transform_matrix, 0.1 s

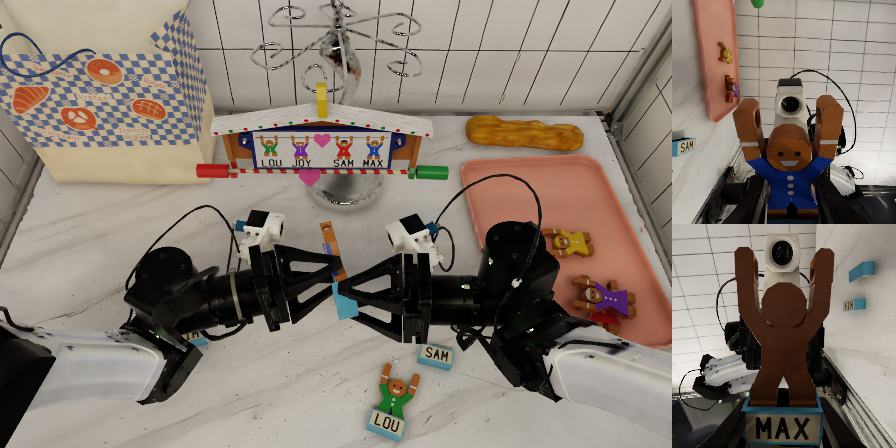R 248 -19 193, 7 99 -10, -8 -10 -99, 47. L 283 3 188, 23 -97 4, 6 6 100, 33. Camera 4 5 714, 56 -1 -83, -1 -100 1
right matrix: 0.995 -0.076 0.069 0.248 -0.076 -0.098 0.992 -0.019 -0.068 -0.992 -0.103 0.193; gripper: 0.047
left matrix: 0.970 0.063 0.234 0.283 0.231 0.058 -0.971 0.003 -0.075 0.996 0.041 0.188; gripper: 0.033

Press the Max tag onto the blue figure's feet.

right matrix: 0.995 -0.075 0.071 0.260 -0.078 -0.096 0.992 -0.019 -0.068 -0.993 -0.102 0.192; gripper: 0.003
left matrix: 0.974 0.062 0.217 0.281 0.214 0.057 -0.975 0.002 -0.073 0.996 0.042 0.189; gripper: 0.000
